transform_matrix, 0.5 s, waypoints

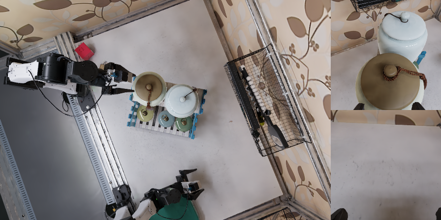R 371 -302 85, 92 -7 -39, -5 -100 6, 90. L 267 173 434, 76 -38 -52, -45 -89 0, 46. Camera 326 3 1296, 2 5 -100, 93 -36 0
right matrix: 0.389 -0.051 0.920 0.371 0.040 -0.997 -0.072 -0.302 0.920 0.065 -0.386 0.085; gripper: 0.090
left matrix: 0.464 -0.451 0.763 0.267 -0.237 -0.893 -0.383 0.173 0.854 -0.003 -0.521 0.434; gripper: 0.046

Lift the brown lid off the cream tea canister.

left matrix: 0.433 -0.455 0.778 0.324 -0.221 -0.890 -0.398 0.140 0.874 0.000 -0.486 0.410; gripper: 0.045
